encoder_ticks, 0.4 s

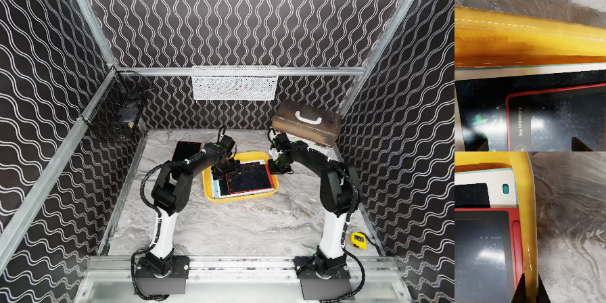R joints 16 116 87 -50 -6 10, 404 -166 57, 16 16 -98, 13 -98 -14, 8. L joints -30 121 94 -47 12 -41, 391 46 60, 13 -30 -94, 14 -94 32, 92. Camera -119 58 882, 62 0 -78, 1 -100 0
2232,3367,3039,1483,1980,2166,8,1705,3429,3119,1517,2182,1584,92

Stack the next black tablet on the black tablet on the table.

2234,3373,3027,1507,1937,2159,0,1669,3481,3184,1485,2169,1548,93
